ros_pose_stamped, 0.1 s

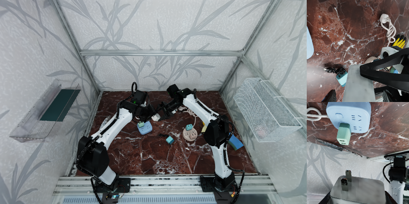R 354 41 181, -22 73 -64, -90 -40 -14, 55. L 349 70 196, 29 -55 -79, 31 -72 62, 54. Camera -80 77 864, 63 -1 -78, -1 -100 1
right_pose: {position: {x: 0.3545, y: 0.0413, z: 0.1805}, orientation: {x: -0.776, y: 0.468, z: 0.315, w: 0.282}}
right_gripper: {position: 0.0554}
left_pose: {position: {x: 0.3491, y: 0.0696, z: 0.1965}, orientation: {x: 0.924, y: 0.198, z: 0.089, w: 0.315}}
left_gripper: {position: 0.0536}

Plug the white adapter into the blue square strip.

right_pose: {position: {x: 0.3543, y: 0.0415, z: 0.1807}, orientation: {x: -0.776, y: 0.468, z: 0.315, w: 0.283}}
right_gripper: {position: 0.0392}
left_pose: {position: {x: 0.3494, y: 0.0698, z: 0.1965}, orientation: {x: 0.924, y: 0.198, z: 0.089, w: 0.315}}
left_gripper: {position: 0.0499}
